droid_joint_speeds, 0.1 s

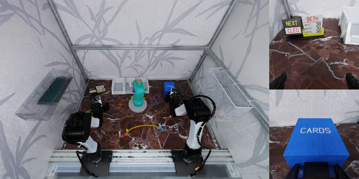R joints 8 119 43 61 14 4, 494 -280 75, 96 -11 -26, -11 -99 0, 54. L joints 3 93 21 49 -10 -2, 385 341 82, 90 18 -40, 19 -98 -2, 89. Camera -120 57 887, 63 -1 -77, 0 -100 1

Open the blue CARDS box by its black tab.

[0.00, 0.03, -0.01, -0.02, -0.02, 0.04, 0.40, 0.00, 0.00, 0.00, 0.00, 0.00, 0.00, 0.00]
